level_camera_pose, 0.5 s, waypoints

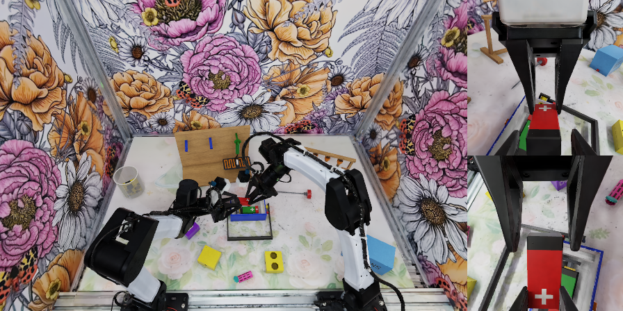R 62 758 444, -60 71 -36, -34 18 92, 26. L 9 748 427, 92 24 29, 34 -17 -93, 44. Camera 880, 0 76 65, 100 0 0
R515689361440571464466518592026 L502687357592524529534483407044

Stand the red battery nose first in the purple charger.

R515689361440571464466518592016 L504688357593523529533483407044
